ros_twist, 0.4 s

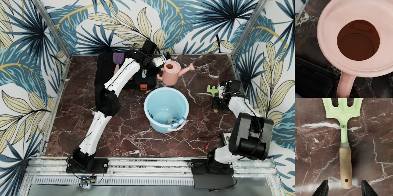R 318 -378 64, 40 -4 -92, -11 -99 0, 48. L 495 -52 138, 29 -48 -83, -91 -40 -8, 16. Camera -141 -10 940, 50 2 -87, 1 -100 -2

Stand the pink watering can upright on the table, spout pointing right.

right_twist: {linear: {x: 0.014, y: -0.006, z: -0.027}, angular: {x: 0.00, y: 0.00, z: 0.04}}
right_gripper: {position: 0.047}
left_twist: {linear: {x: 0.010, y: -0.016, z: -0.032}, angular: {x: -0.02, y: -0.01, z: 0.02}}
left_gripper: {position: 0.000}
